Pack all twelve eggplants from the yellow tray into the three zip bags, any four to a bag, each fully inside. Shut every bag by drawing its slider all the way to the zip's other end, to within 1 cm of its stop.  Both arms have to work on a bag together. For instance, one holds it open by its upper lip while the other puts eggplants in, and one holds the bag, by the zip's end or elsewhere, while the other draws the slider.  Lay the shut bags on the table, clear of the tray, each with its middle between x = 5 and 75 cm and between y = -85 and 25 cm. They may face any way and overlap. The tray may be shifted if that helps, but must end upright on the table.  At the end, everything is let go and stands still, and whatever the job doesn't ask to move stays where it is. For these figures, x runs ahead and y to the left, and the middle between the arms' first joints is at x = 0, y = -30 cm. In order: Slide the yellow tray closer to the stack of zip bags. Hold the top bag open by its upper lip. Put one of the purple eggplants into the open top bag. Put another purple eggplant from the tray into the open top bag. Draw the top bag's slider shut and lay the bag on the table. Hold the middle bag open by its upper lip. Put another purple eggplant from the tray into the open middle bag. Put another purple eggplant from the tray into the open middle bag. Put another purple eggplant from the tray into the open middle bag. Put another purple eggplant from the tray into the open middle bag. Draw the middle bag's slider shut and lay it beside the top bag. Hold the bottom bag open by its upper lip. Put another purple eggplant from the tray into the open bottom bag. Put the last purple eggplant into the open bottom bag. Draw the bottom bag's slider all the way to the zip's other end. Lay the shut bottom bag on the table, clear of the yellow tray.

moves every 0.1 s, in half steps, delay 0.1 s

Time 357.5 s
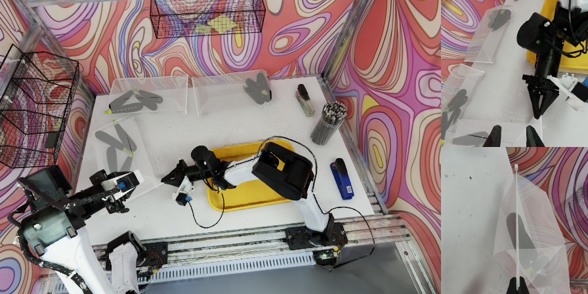C560 R443695328404527487471408525002 L441644312554550567545551426019

hold
hold
hold
R500500496 L484504525500494504480
R501498494500504500499 L467508551497486510480
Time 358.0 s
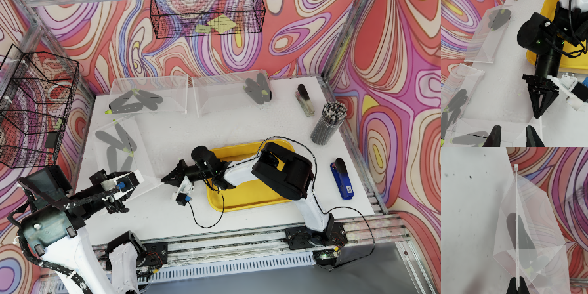C560 R443696328404527488471408525002 L441644312554551567544551426013

R501498492 L451510574497480516494
R501496494 L452504568499478514500
R501494494498506500499 L451510574497478516500
R501492490498506500499 L457516577494484518500
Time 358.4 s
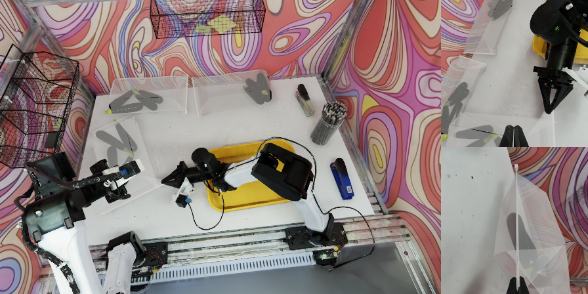C560 R443696328404527489471407524002 L437646320548556567544550426000

R501492490498508500499 L463520581492490519500
R503492488498508500499 L458522587490490519500
R503490486498508498499 L456518589492488521500
R505490486498508498499 L458506587496490522500
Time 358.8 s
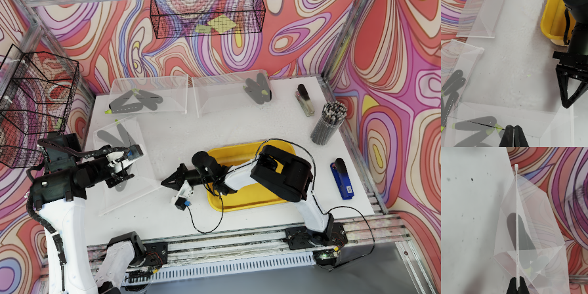C560 R442697326404526491473407525002 L433654331543567561543544421000

R505488484496508498499 L458500589500490524500
R507490485496508498499 L456496589500490524500
R508488483496508496499 L456498587500490522500
R508488483498508496499 L456502587498490522500
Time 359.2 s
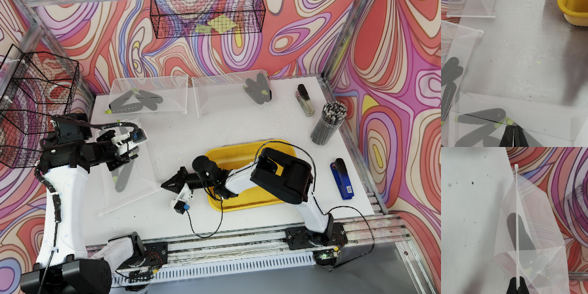C560 R443697324403525494474407526002 L428659344535576555541541418000

R508488481498508496499 L456504587498490522500
R508490481498508498499 L456504589498490522500
R506490482496508498499 L456504589498490524500
R506490482496508498499 L454506588496490524500
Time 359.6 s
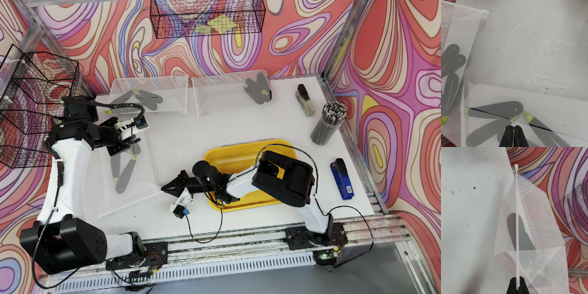C560 R443697321403525497475407526002 L422664357526583550539538416000

R506490482496508496499 L454508586496490524500
R507490487498506496499 L465500561500492518500
R507490487498506496499 L465504557498492518500
R507490487498506496499 L464504563498492518500
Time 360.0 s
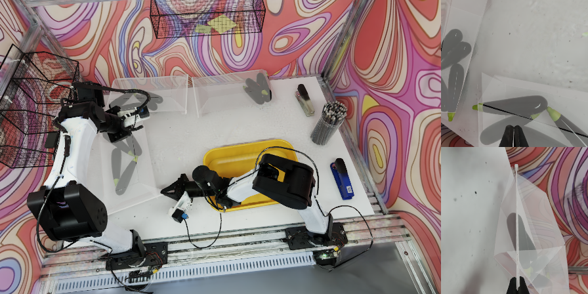C560 R443697318403526500475407527002 L417669368517587546538537415000

R508490483496508498499 L459510581496492520500
R507490487496506498499 L467510557497492516500
R507490487496506498499 L465516551495492516500
R507490487498506496499 L461516553494492518500
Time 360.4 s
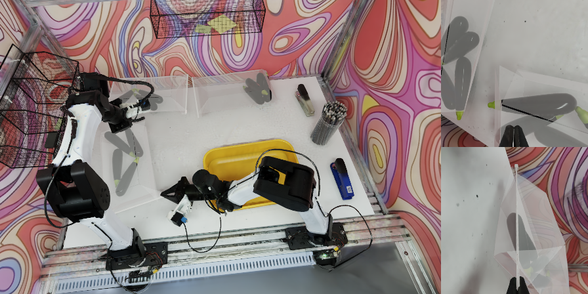C560 R444697316403526502476407528002 L412674378509590542538536415000

R510490483498506496499 L458518569494492520500
R508490481498506496499 L454534568492492521500
R508492481498508498499 L455540558490492521500
R508492483496508498499 L458536548490492519500
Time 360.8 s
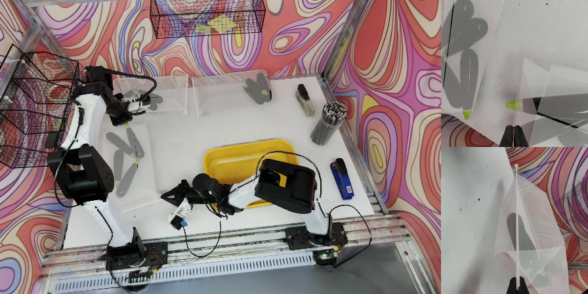C560 R444697314403526505477407528002 L406679389500592539538536415000

R507492487496506498499 L467518533495494516500
R507490491496504496499 L470514523495496514500
R507490491 L474512518497496512500
R509492491498504496499 L474514520497498510500
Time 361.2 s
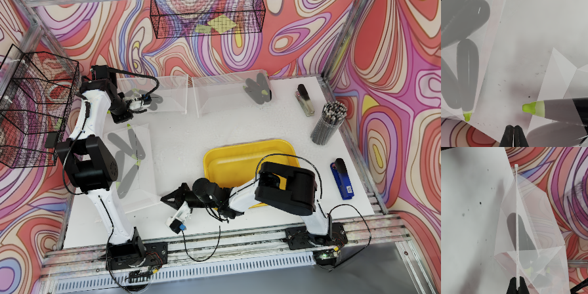C560 R444697312404526507477407529002 L402685394493594535538535414000

R509492491 L476516518497498510500
R507492491 L478512518497498508500
R507492493 L480506516499498508500
R507492493 L481502514499498508500
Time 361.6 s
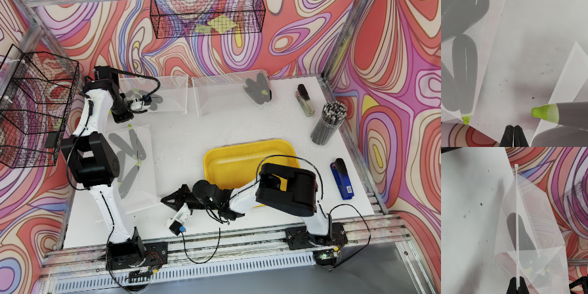C560 R444697311404526508478407529002 L400689396490594532538534414000

R507492491 L481504512499498508500
R507492491 L483506513499498508500
R507492491 L485506511499500506500
R507492493 L487500509
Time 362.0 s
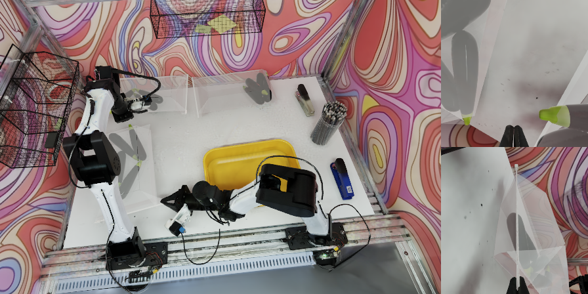C560 R444697310404526508478407529002 L399691397488594531538533414000

R507492495 L489494509
R507492495 L489490509
R507492495 L491490509
R505492494 L491490509
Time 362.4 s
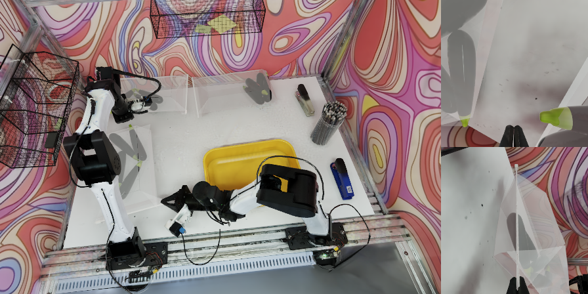C560 R445697310404526508477407529002 L399691397487594531537533413000

R502494496 L493494507
L494500503
L496502500
L496502500
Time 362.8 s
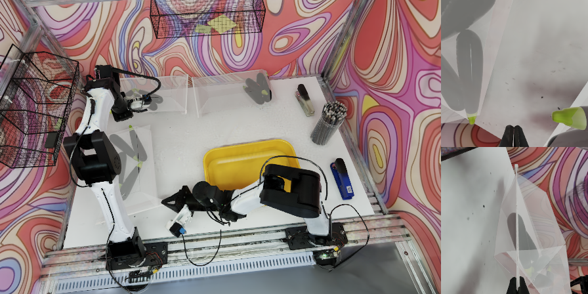C560 R445696309404528508476408530002 L398690399486594532536535414000

L498500498
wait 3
L499518492490498495500
L499534486483498492500
L500542482479500490500
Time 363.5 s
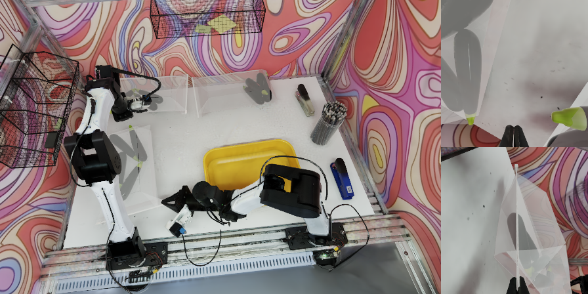C560 R445696309404528508476408530002 L398691399486594530536533413000

L502540480481500490500
L506532482485500491500
L507522489489502491500
L507520495491502491500
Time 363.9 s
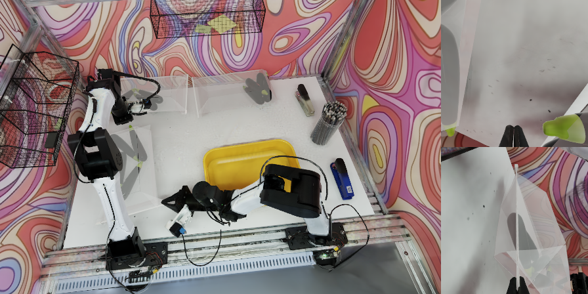C560 R445696309404528508476408530002 L397697396488597522538524411000

L505522494491502491500
L505524492491500493500
L505522492491500493500
L507520493491500493500
